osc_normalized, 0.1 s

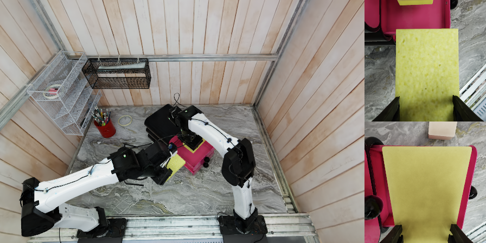R 325 -94 164, 13 -13 -98, -70 -72 0, 56. L 177 27 206, 34 -33 -88, -71 -71 0, 63. Camera -123 -49 880, 64 0 -77, -2 -100 -1

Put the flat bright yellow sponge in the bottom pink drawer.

[-0.005, 0.002, 0.000, 0.000, 0.000, 0.000, -0.11, 0.000, 0.000, 0.000, 0.000, 0.000, 0.000, -0.24]
